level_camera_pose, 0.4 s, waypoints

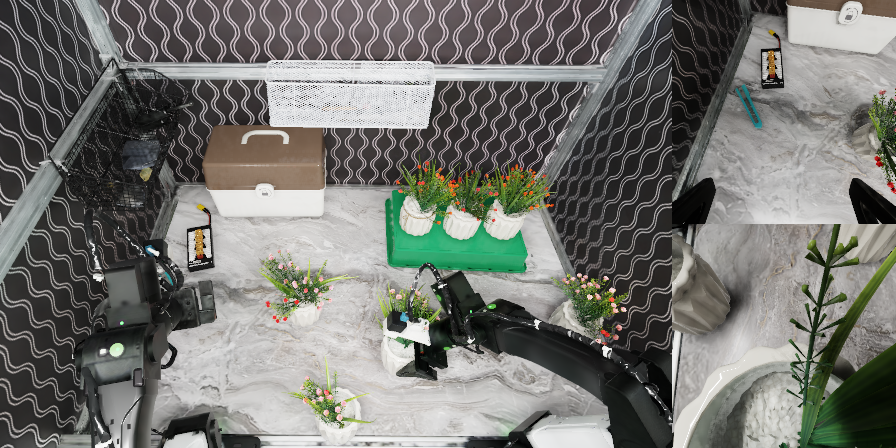R 145 813 318, -65 76 0, 8 7 99, 92. L -280 634 346, -12 71 70, 98 0 17, 100. Camera 894, 1 77 63, 100 -1 0
R536703330435576500508507599092 L430658336488571570598500517100

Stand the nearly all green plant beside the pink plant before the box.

R563699341449572546569502572086 L430658336488571570598500518100
